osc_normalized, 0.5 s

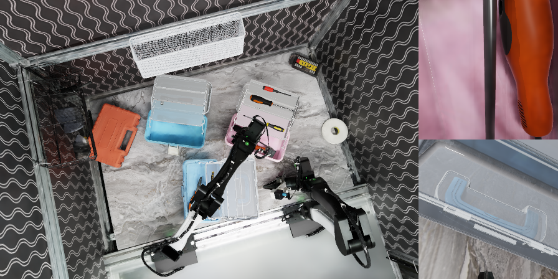R 149 -158 46, 12 88 -46, 95 4 32, 0. L 370 -163 42, 17 -38 -91, -65 65 -39, 7. Camera 212 85 1246, 17 -4 -98, -26 -97 0

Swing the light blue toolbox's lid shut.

[0.017, 0.090, -0.114, 0.016, 0.056, -0.018, 1.00, -0.051, 0.075, 0.233, 0.002, 0.012, 0.000, 0.54]
